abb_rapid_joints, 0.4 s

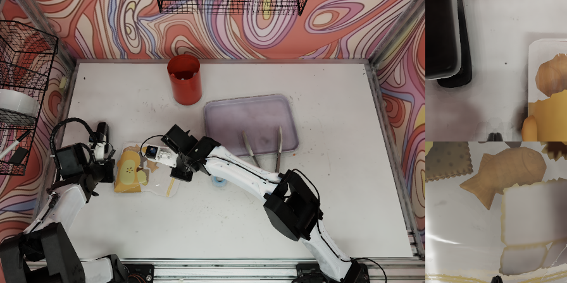R joints 53 137 112 -42 -10 -24, 317 153 28, 10 42 -90, 98 -20 2, 0. L joints 18 86 37 -9 13 18, 332 370 30, 56 -5 -82, -7 -100 2, 0. Camera 34 34 906, 39 0 -92, 0 -100 0
T_ROB_R: MoveAbsJ [52.7,136.6,112.0,-42.1,-9.7,-24.4], vmax, fine, tool0;
T_ROB_R: g_MoveTo 0.0;
T_ROB_L: MoveAbsJ [18.1,85.9,37.2,-8.7,12.7,17.8], vmax, fine, tool0;
T_ROB_L: g_MoveTo 0.0;

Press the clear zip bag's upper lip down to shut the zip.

T_ROB_R: MoveAbsJ [52.3,137.7,110.3,-42.9,-9.4,-24.2], vmax, fine, tool0;
T_ROB_L: MoveAbsJ [18.4,89.3,34.5,0.0,13.9,19.2], vmax, fine, tool0;
